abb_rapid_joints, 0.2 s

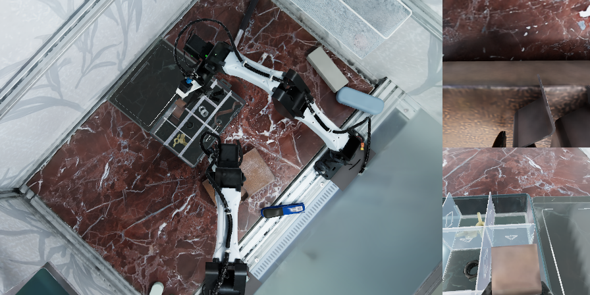R joints 10 152 133 -53 -64 -69, 518 -68 82, -1 91 -42, 100 1 -1, 29. L joints -49 112 87 -66 0 -35, 231 31 69, -4 3 -100, -26 -97 -2, 13. Camera 265 17 1157, 5 -5 -100, -74 -67 0
T_ROB_R: MoveAbsJ [9.6,151.9,133.2,-53.2,-63.9,-69.4], vmax, fine, tool0;
T_ROB_R: g_MoveTo 29.2;
T_ROB_L: MoveAbsJ [-49.0,112.0,86.6,-66.0,0.4,-34.6], vmax, fine, tool0;
T_ROB_L: g_MoveTo 13.0;

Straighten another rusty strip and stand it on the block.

T_ROB_R: MoveAbsJ [9.4,150.0,132.4,-54.0,-63.7,-68.4], vmax, fine, tool0;
T_ROB_R: g_MoveTo 0.0;
T_ROB_L: MoveAbsJ [-49.1,111.6,89.2,-69.3,0.0,-34.6], vmax, fine, tool0;
T_ROB_L: g_MoveTo 12.8;
